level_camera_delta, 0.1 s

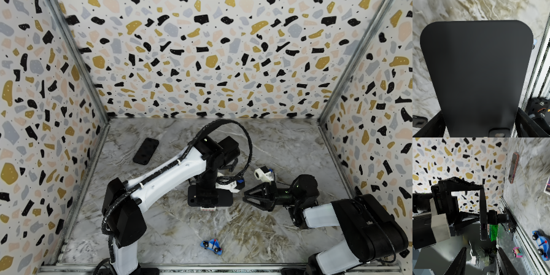R 149 711 353, -100 -1 -1, -1 100 -2, 35. L 11 701 356, -1 100 0, 1 0 -100, 74. Camera 889, 1 76 65, 100 -1 0

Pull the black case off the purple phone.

R488502502500500500488 L500500500500500500490
